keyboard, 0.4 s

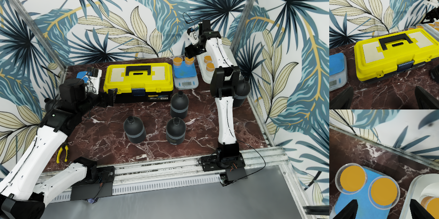R 147 712 818, -28 80 53, 88 -1 48, 72. L -259 573 446, 25 47 85, 96 0 -28, 86. Camera 852, -2 86 51, 100 2 0

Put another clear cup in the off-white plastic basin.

R> a3 f27 w7 z5 L> x1
